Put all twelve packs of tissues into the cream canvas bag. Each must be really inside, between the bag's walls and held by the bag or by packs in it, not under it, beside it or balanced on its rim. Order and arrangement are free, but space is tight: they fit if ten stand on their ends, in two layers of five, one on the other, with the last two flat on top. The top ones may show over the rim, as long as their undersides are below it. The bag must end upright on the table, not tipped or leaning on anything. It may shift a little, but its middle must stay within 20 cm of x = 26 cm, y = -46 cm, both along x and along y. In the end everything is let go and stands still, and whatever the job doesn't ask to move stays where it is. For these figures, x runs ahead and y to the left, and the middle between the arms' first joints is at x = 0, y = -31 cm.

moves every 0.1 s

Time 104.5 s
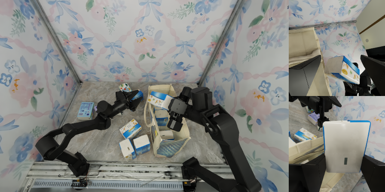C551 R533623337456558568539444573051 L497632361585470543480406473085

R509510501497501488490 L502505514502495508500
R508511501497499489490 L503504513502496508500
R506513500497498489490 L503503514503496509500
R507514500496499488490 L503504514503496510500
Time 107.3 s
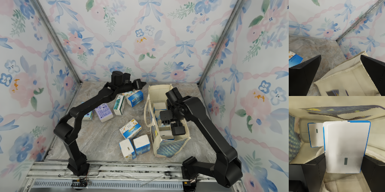C551 R540657336494595530489469594051 L499647396578532554559434454085

R499513501493499498490 L498510511501501510500
R499513502493499499490 L498510510501502509500
R499513503493500499490 L497511510501502509500
R499514503492500499490 L496512510502502511500
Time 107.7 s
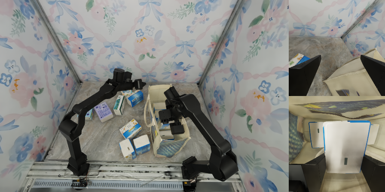C551 R540661337495597523488477597051 L498651399575540553565442451085

R499513503493500499490 L497511509501502510500
R499513504493500499490 L497511508501503509500
R499513505493499499490 L496512508501503509500
R498513506494500499490 L496514508501503510500
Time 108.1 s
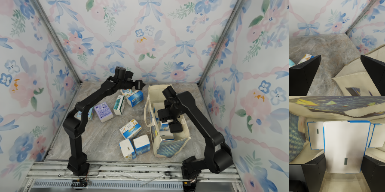C551 R540667339497599512488487598051 L496656403570550550571453447085

R498512506494500499490 L497512508501503509500
R498511507494500499490 L496512507501503509500
R498511509495500499490 L495513506500503509500
R498511510495499499490 L494515506500503509500
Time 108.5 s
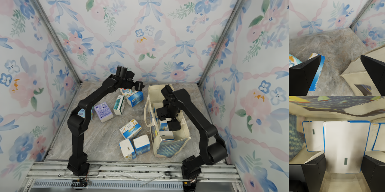C551 R539672343498600505488495599051 L494661405566558548574463443085

R498511510495499499490 L495514506500503509500
R499507506496500500490 L497509504500502506500
R499507505496500499490 L497509504500502505500
R498510506495499499490 L496512504500503507500
